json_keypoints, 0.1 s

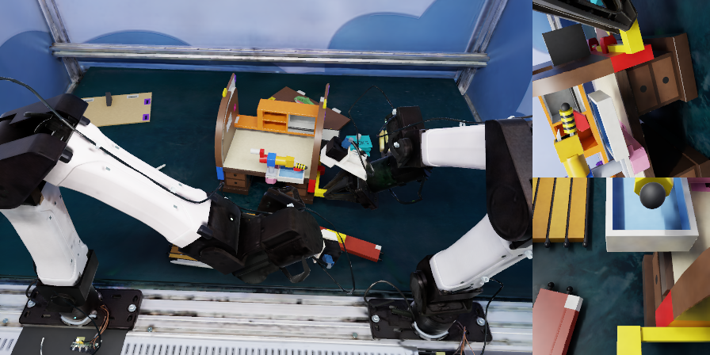R 232 -145 73, 13 77 -63, 99 -13 4, 10. L 152 -53 130, 88 -29 -37, -27 32 -91, 51. Camera -296 -34 686, 67 3 -74, 4 -100 0
{"right": {"points": [216.4, -237.3, 148.5, 217.2, -143.2, 72.6, 246.8, -147.2, 73.8]}, "left": {"points": [46.2, -18.5, 173.7, 142.6, -42.1, 97.6, 161.9, -64.6, 161.7]}}

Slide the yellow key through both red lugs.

{"right": {"points": [226.7, -240.4, 146.0, 231.5, -144.3, 73.6, 251.3, -147.0, 74.1]}, "left": {"points": [46.1, -18.5, 173.5, 142.6, -42.1, 97.5, 161.8, -64.5, 161.8]}}
